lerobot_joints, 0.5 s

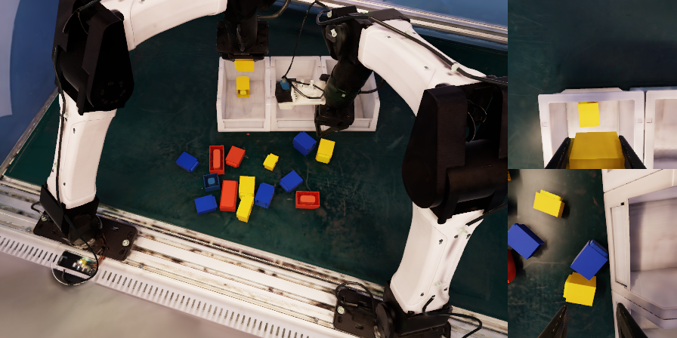R joints 28 117 96 -67 -8 -72, 338 -99 95, -6 14 -99, 98 17 -3, 41. L joints -28 127 115 -63 -12 -42, 446 104 122, 31 9 -95, 27 -96 0, 42. Camera -87 -78 699, 42 13 -90, 28 -96 -1
{"right_j1.pos": 28.1, "right_j2.pos": 117.2, "right_j3.pos": 96.2, "right_j4.pos": -66.6, "right_j5.pos": -8.4, "right_j6.pos": -72.0, "right_grip.pos": 43, "left_j1.pos": -27.7, "left_j2.pos": 127.1, "left_j3.pos": 115.1, "left_j4.pos": -63.1, "left_j5.pos": -12.5, "left_j6.pos": -42.0, "left_grip.pos": 43}

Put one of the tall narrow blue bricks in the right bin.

{"right_j1.pos": 31.9, "right_j2.pos": 112.4, "right_j3.pos": 86.6, "right_j4.pos": -66.3, "right_j5.pos": -14.4, "right_j6.pos": -95.8, "right_grip.pos": 42, "left_j1.pos": -27.3, "left_j2.pos": 126.9, "left_j3.pos": 114.9, "left_j4.pos": -63.0, "left_j5.pos": -12.5, "left_j6.pos": -42.6, "left_grip.pos": 0}
